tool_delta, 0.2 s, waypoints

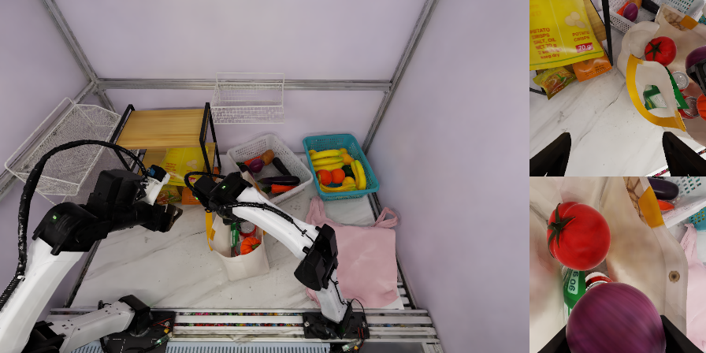R -52 665 387, 21 88 43, 97 -25 5, 67. L -268 565 343, 25 75 61, 92 1 -39, 79. Camera 883, 0 78 63, 100 -1 0

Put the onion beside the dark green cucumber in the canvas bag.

R493487521495500500494 L500500500500500500501
